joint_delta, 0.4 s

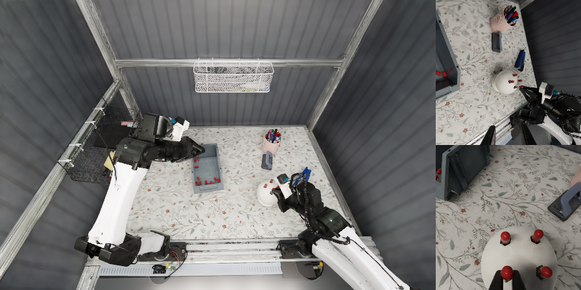R joints 27 27 26 -34 -2 -4, 199 -191 153, 71 42 -57, 53 -85 3, 9. L joints -18 75 103 -73 35 -29, 248 126 386, 37 -72 -58, -23 -68 70, 26. Camera -139 62 887, 64 0 -77, -2 -100 -1

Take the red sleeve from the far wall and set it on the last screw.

R495492490502495497495 L500500500500499499499
